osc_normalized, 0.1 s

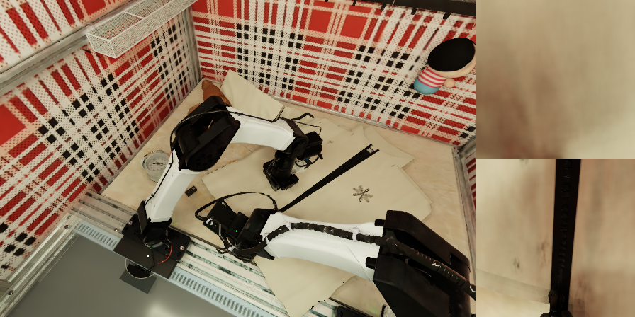R 90 78 39, 29 22 -93, -49 -80 -34, 9. L 293 35 23, -4 3 -100, -60 -80 0, 7. Camera -116 -7 700, 55 24 -80, 40 -92 0

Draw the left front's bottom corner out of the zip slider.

[-0.005, -0.002, 0.004, 0.003, -0.001, 0.001, 1.00, -0.002, -0.001, 0.000, 0.000, 0.000, 0.000, 1.00]
